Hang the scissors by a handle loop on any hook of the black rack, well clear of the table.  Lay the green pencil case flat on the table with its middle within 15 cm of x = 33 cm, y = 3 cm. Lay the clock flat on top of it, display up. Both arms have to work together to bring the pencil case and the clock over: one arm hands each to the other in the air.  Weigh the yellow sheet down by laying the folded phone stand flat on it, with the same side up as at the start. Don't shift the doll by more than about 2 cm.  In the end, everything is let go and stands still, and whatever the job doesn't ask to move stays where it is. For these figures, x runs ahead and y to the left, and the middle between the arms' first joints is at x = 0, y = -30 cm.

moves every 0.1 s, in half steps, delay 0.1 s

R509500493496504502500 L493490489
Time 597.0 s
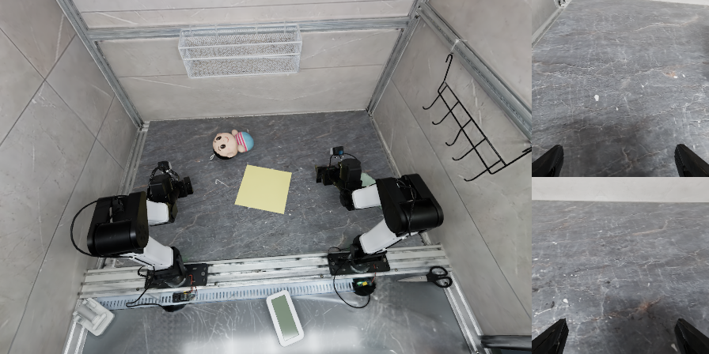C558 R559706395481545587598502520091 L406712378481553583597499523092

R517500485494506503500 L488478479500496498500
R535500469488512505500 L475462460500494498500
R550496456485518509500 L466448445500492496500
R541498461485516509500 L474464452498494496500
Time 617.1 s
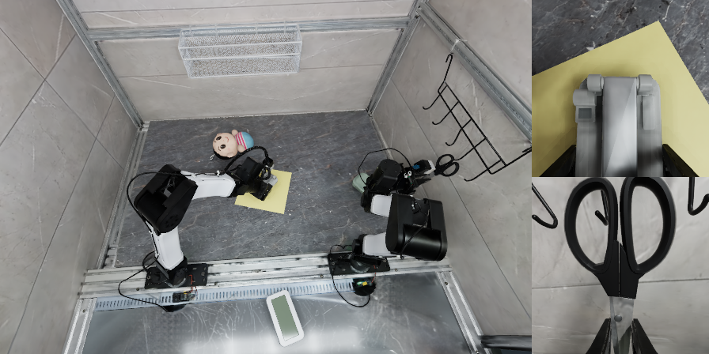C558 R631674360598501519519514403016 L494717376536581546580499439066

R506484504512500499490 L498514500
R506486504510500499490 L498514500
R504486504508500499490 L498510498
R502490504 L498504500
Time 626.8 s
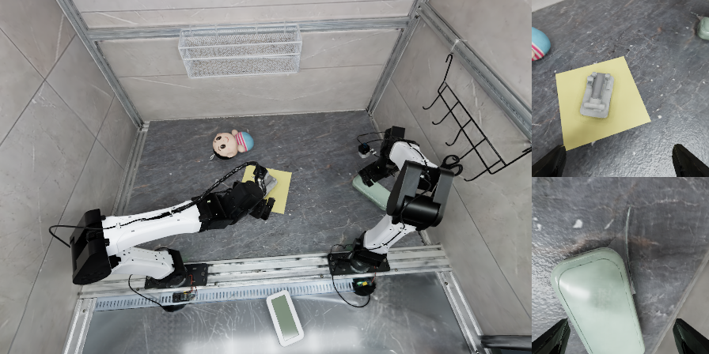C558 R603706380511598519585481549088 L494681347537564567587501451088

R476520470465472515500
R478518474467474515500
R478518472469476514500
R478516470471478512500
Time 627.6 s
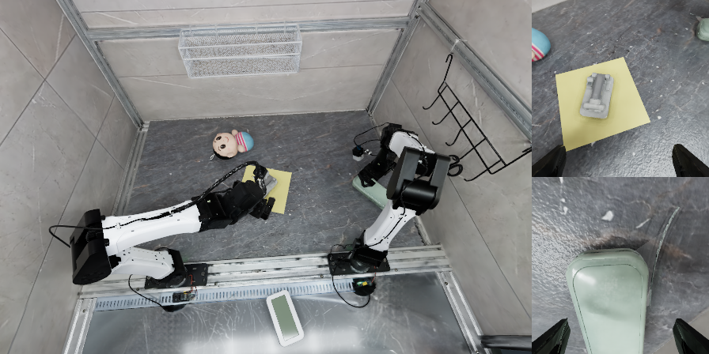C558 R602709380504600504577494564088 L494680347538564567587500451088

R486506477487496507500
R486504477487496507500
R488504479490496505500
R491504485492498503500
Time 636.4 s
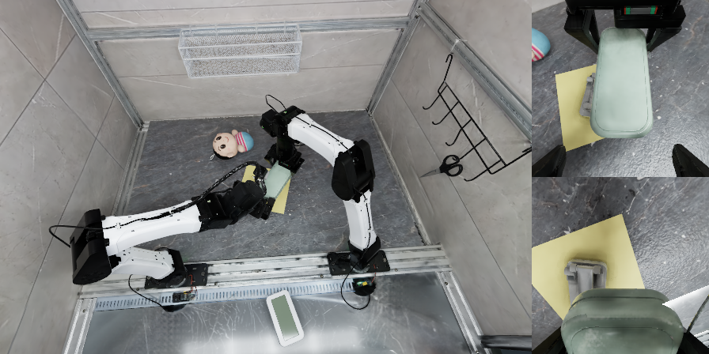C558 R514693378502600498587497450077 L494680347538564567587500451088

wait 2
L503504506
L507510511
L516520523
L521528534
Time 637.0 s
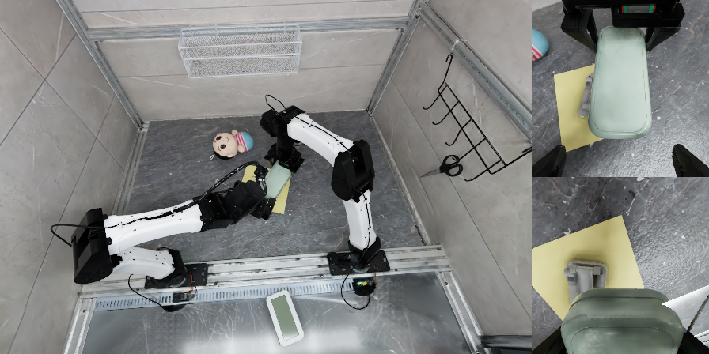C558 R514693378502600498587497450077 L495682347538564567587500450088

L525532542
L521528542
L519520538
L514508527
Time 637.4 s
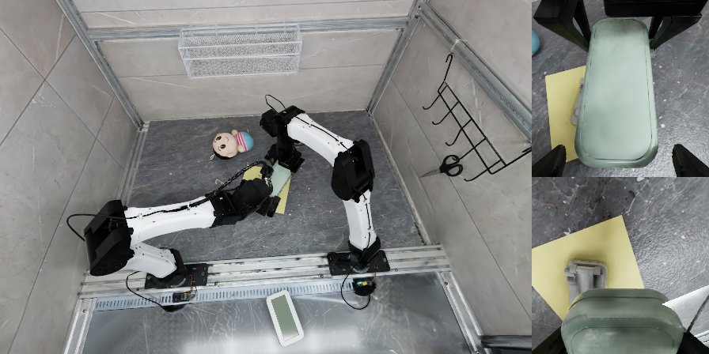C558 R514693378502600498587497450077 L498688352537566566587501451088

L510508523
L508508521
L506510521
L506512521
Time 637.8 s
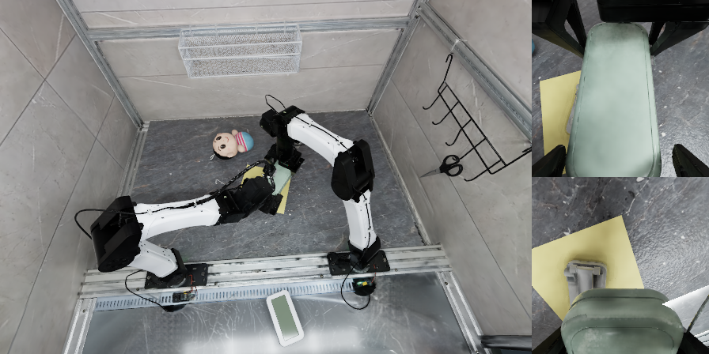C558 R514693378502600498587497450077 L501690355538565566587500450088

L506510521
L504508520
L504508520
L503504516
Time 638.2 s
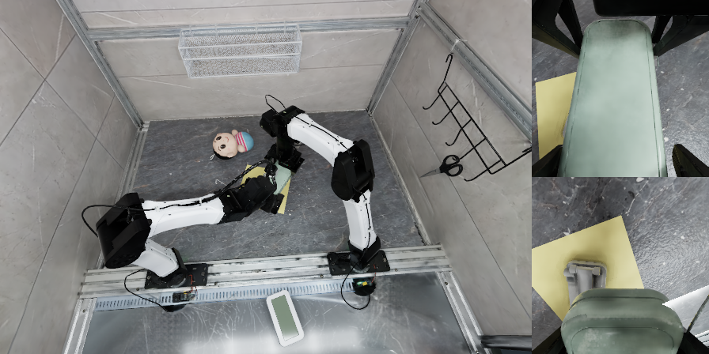C558 R514693378502600498587497450077 L502692357538565566587500450088

L501500512
L499496510
L497496510
L497496510
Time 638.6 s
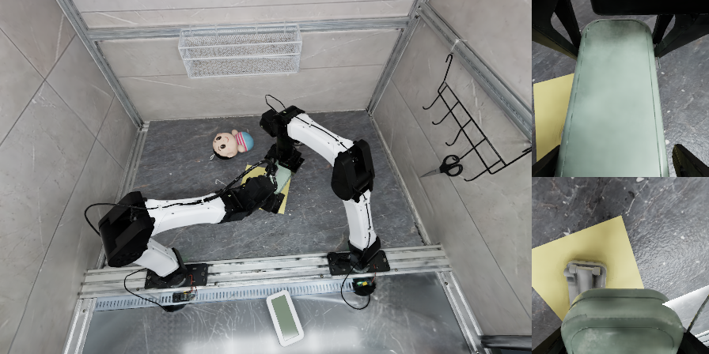C558 R514693378502600498587497450077 L502693357538565566587500450088

L497496508
L498498506
hold
hold
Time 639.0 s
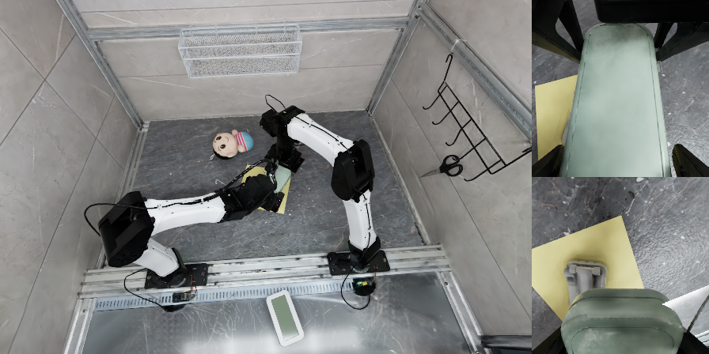C558 R514693378502600498587497450077 L502692358538564567587500450088

hold
L500502500500500500460
L500502500500500500460
L502500500500500500460
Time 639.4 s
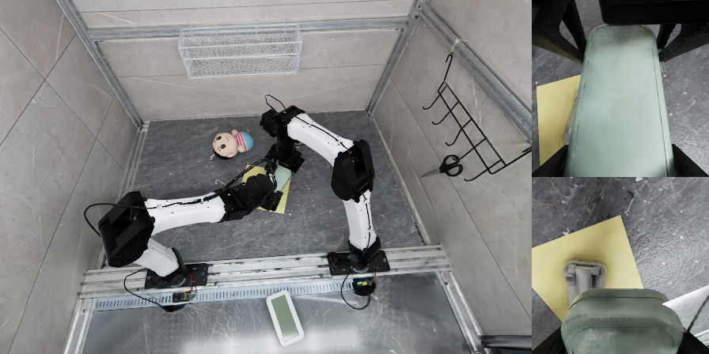C558 R514693378503600498587497450077 L502692359538564567587500450077

L502500500500500500460
L502500500500500500460
hold
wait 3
R500500498500500502516
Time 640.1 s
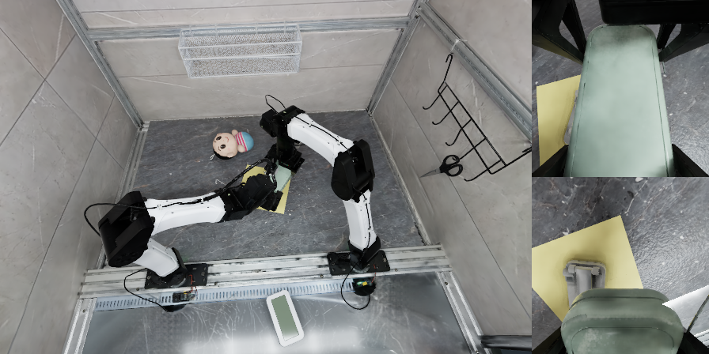C558 R514693378503600498587497450077 L502692359538564567587500450077

R500500498500500502516
R500500498500500500515
R504500498 L500496500
R506500497 L500492500
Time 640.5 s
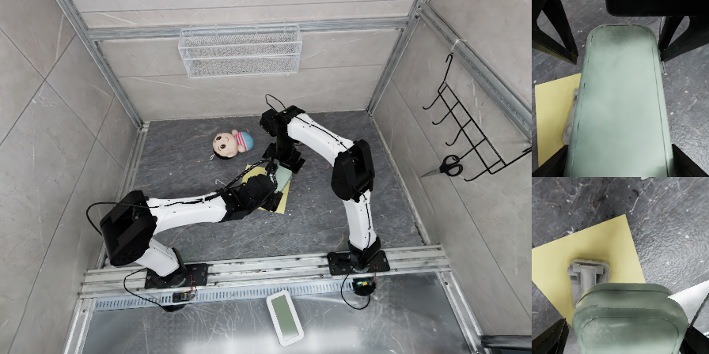C558 R513693379501600498587499450091 L502693359537565566587501450077

R506500497 L498492500
R510498501 L495492492
R512496505 L489492485
R517492513 L479490468
R520490524 L468490453
R520488528 L450502448
R519492532 L438514453496496504490
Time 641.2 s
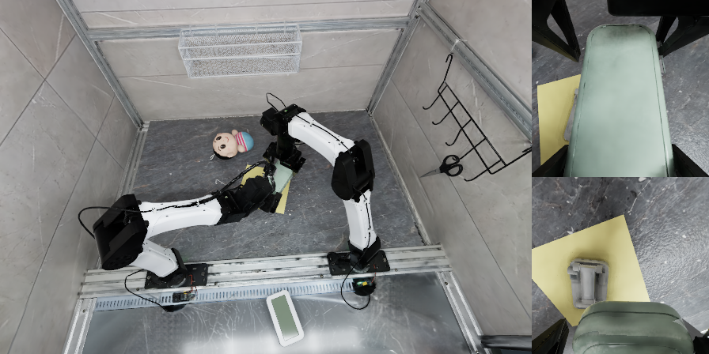C558 R514690380500600499586499450091 L500689355540562568586499450077

R516504523 L420528467494492505490
R513510513498496496500 L407536480494490505490
R512510505496496496500 L399540490494490503490
R510510505498496496500 L394540497494488503490
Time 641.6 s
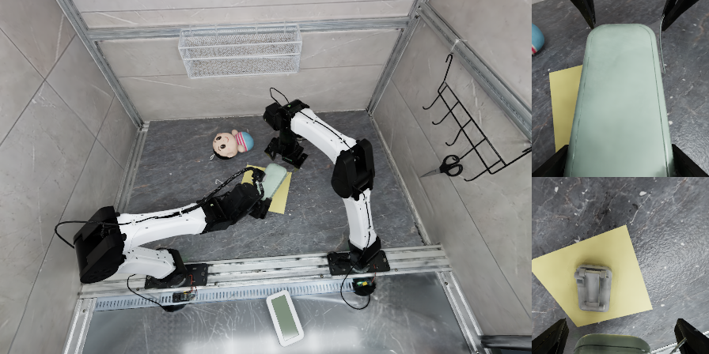C558 R515689382500600499586500450091 L489691351538562568588498453077

R510510505 L400538496496492504490
R510510505 L406538492496494504490
R508510499498498496500 L408542491496494504490
R507510491497496494500 L410542493494494503490
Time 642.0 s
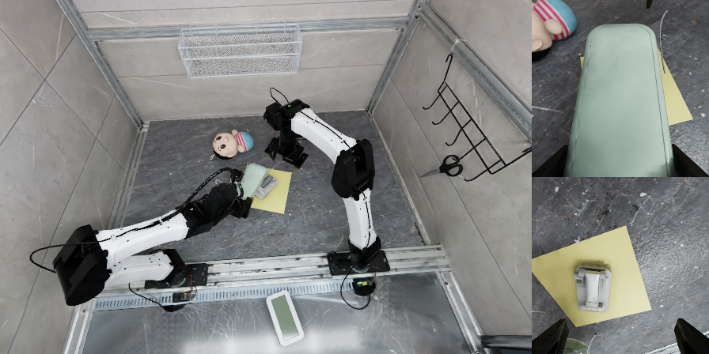C558 R515690382500600499587500450091 L473694353533562571592497460077

R501510464497492494500 L410544493494494503490
R499512440495488492500 L412544493494496505490
R495510419497484494500 L415548489494496505490
R485488414504480498500 L417550489494496505490
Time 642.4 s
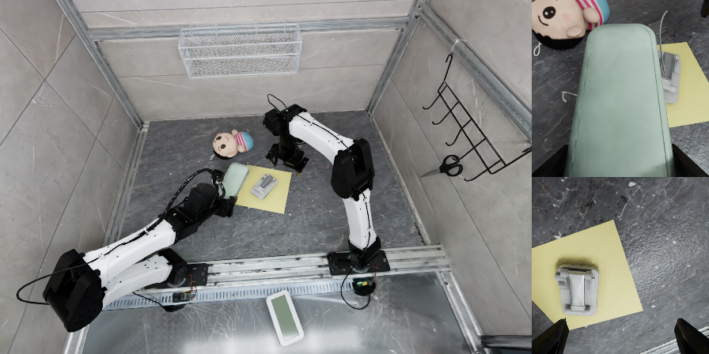C558 R516695375507599492589490455091 L458697355528561574595497468077

R483474416510480503500 L418550491494496505490
R484474420510482505500 L420548493494496505490
R489484419508484503500 L424544498494496505490
R491492419506486502500 L428542500496496504490
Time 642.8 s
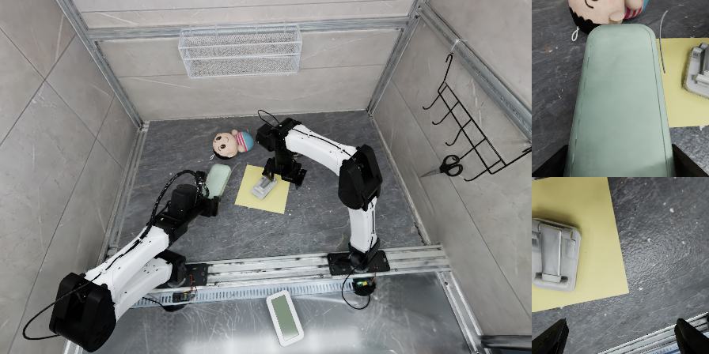C558 R514694361508599494594490467091 L442702356519563575597498477077

R491494417506486502500 L431536506498498502490
R489494417506486504500 L435534513500498502490
R489492417506486504500 L436530519500498500490
R491494417506486504500 L440526523502500500490
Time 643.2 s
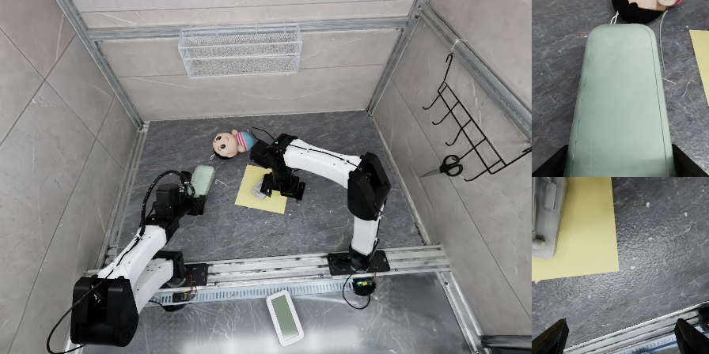C558 R513695346510599495597489477091 L428707358511566575599499486077

R491496417506488504500 L439522529504500500490
R493498417506488504500 L439516535506502500490
R495498417505488506500 L438508541510502499490
R495498417503488506500 L438498549514502501490
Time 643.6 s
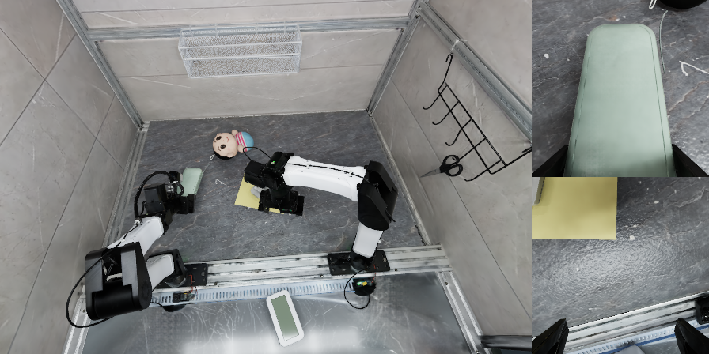C558 R512696334511599496598488487091 L417713361506569572600499492077

R497500417503488506500 L454502546516504501490
R495500415503488506500 L469514538514506501490
R497502413502488506500 L490524523512508501490
R497502413501488508500 L499526516512506499490
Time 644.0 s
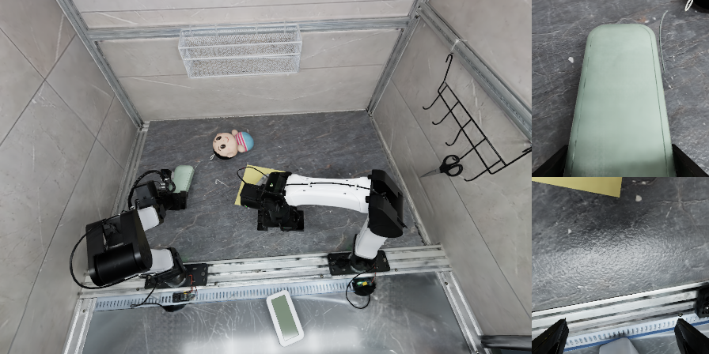C558 R511697318512599499599488499091 L408717366504568573600499495077

R499502414501488508500 L505518510512506499490
R499504412499488508500 L508520501508506499490
R499504412499488508500 L511516493504504498490
R499504412497490510500 L511514491
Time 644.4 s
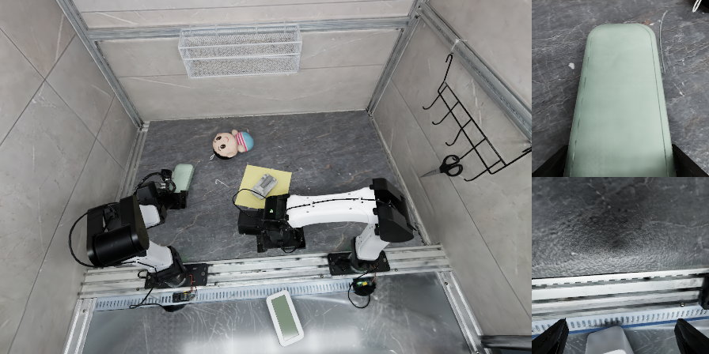C558 R511699306511599501599489510091 L407719369504565576600501494077

R501504410497490510500 L511514487
R501504410497490510500 L511514487
R501504410495490510500 L513516485498504496516
R501506410495490510500 L513516485498504496516
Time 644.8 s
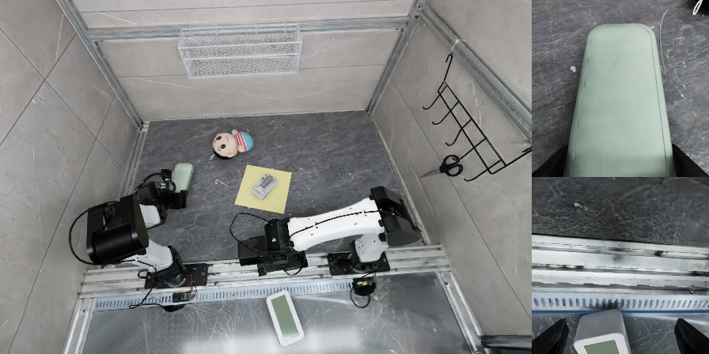C558 R511700290508600503597491522091 L407719369504563577600501494077

R503508410495490508500 L511514487496504496514
R503510410495490508500 L507510489
R505514410496490506500 L504498480
R503516412496490506500 L501488468
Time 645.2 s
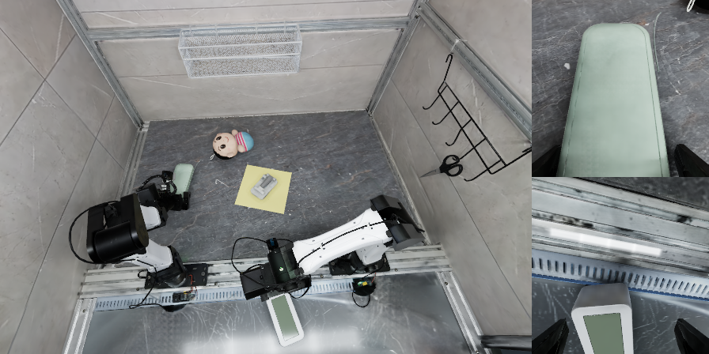C558 R512701276504600503595495532091 L408719368506563577600500492091

R500514428496492504500 L500468448
R497508444496496506500 L501458438
R493500463496502506500 L505472442492502495500
R492496475496504506500 L513492441487504493500
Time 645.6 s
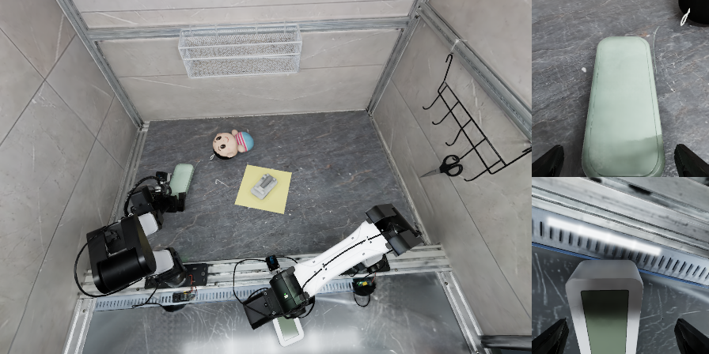C558 R513704268504600503593496537091 L405709363503558581600504494091

R491494483496504504500 L517508441483504491500
R491496487 L517502445485504491500
R493496487 L514498453487504493500
R495496490 L515502459487504493500
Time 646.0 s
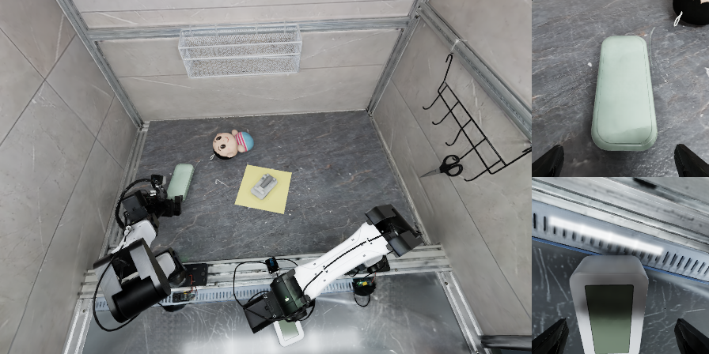C558 R513704267503600502593496537091 L405708357504560580600503494091

R497496490 L515504469489502493500
R497498492 L512498477493502493500
R498498494 L508494479494502496500
L506490478494502496500
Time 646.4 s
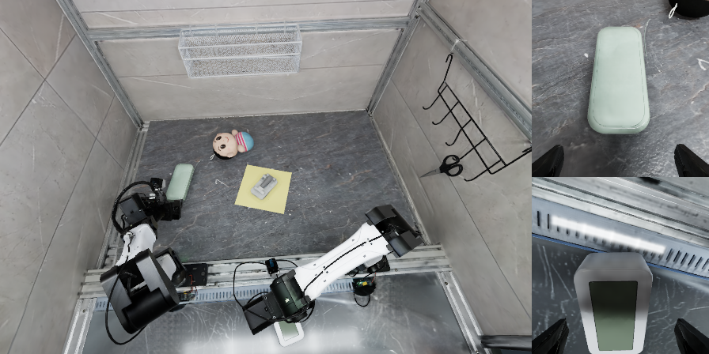C558 R512703266502600501593498536091 L406708353505562578600501493091

L506488480494502498500
L505488484496502498500
L505488490
L502488494
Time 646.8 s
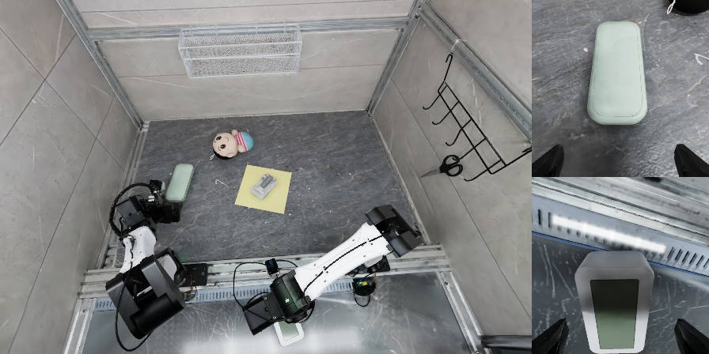C558 R512703266502600501593498536091 L407707351505563577600500493091

L504488498
L502488498
L502488500
L502486500
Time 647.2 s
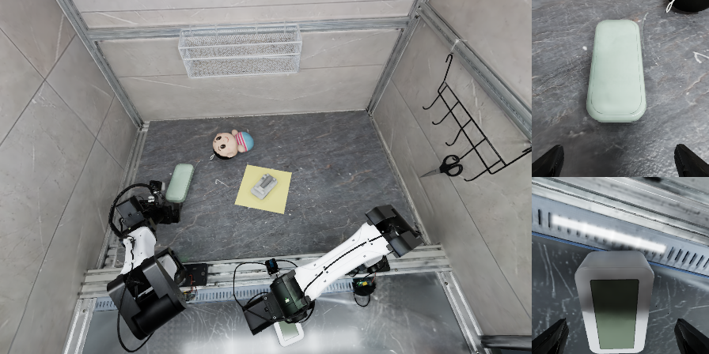C558 R512703266502600501593498536091 L407708350506564577600500492091

L500488500
L502492500
hold
hold
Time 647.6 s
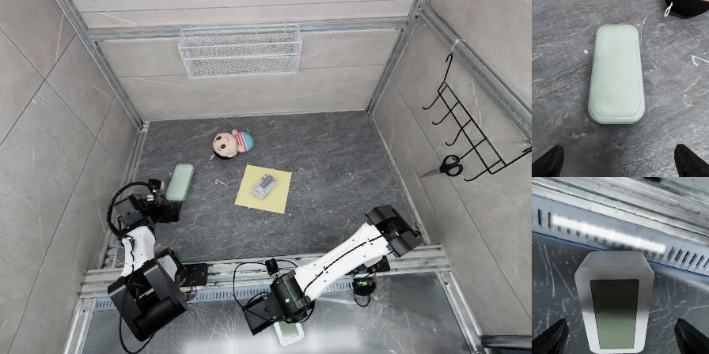C558 R512703266502600501593498536091 L407706350506564577600500492091

hold
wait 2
R496504506
R489508509
R485522515
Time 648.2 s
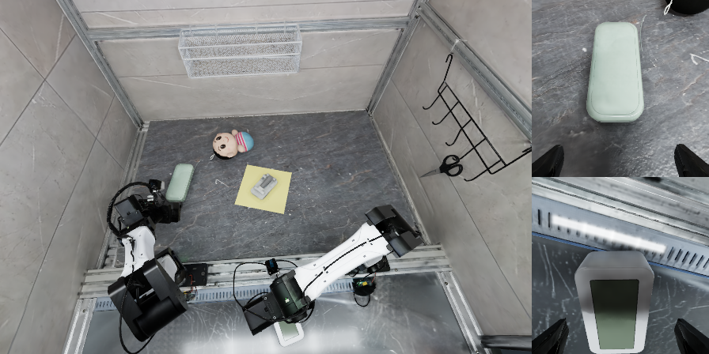C558 R512704266502600501593498536091 L407706350506564577600499492091

R481534516
R483544515
R493550511
R501548510
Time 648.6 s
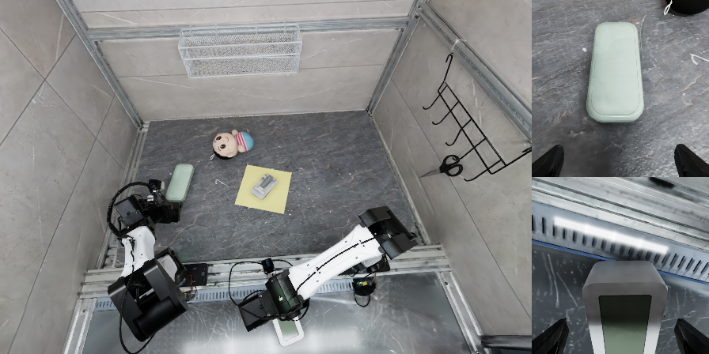C558 R509708267502600501593498536091 L407706350506564577600499492091

R501540508
R501534508
R501530508
R503530508
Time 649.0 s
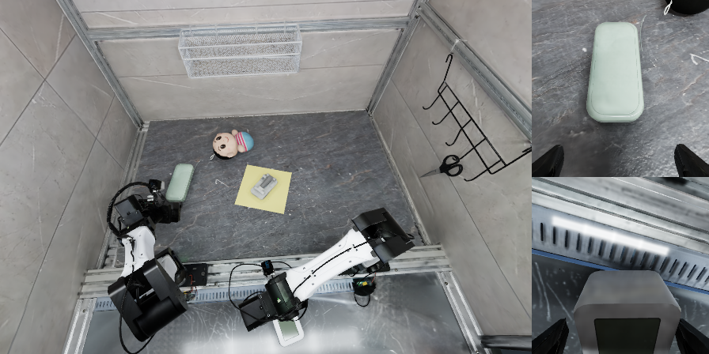C558 R509712267501600501593498536091 L407706350506564577600499492091

R505528508
R505526508
R507526511
R507522511
